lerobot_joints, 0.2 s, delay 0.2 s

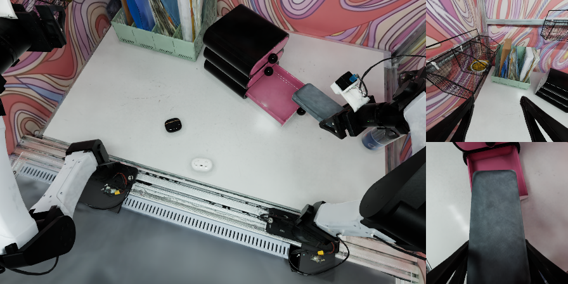R joints -17 87 64 -57 -31 -66, 306 -309 126, 31 45 -84, 79 -62 -4, 75. L joints 26 35 68 -50 11 3, 198 362 387, 93 23 -27, 24 -97 0, 72. Camera -96 -66 696, 38 10 -92, 28 -96 0
{"right_j1.pos": -17.2, "right_j2.pos": 86.7, "right_j3.pos": 63.7, "right_j4.pos": -56.7, "right_j5.pos": -31.3, "right_j6.pos": -66.1, "right_grip.pos": 79, "left_j1.pos": 25.9, "left_j2.pos": 35.1, "left_j3.pos": 68.4, "left_j4.pos": -49.7, "left_j5.pos": 11.4, "left_j6.pos": 3.2, "left_grip.pos": 75}

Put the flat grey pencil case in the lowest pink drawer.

{"right_j1.pos": -8.7, "right_j2.pos": 96.7, "right_j3.pos": 74.0, "right_j4.pos": -54.2, "right_j5.pos": -27.4, "right_j6.pos": -62.6, "right_grip.pos": 64, "left_j1.pos": 25.9, "left_j2.pos": 35.1, "left_j3.pos": 68.4, "left_j4.pos": -49.7, "left_j5.pos": 11.4, "left_j6.pos": 3.2, "left_grip.pos": 75}
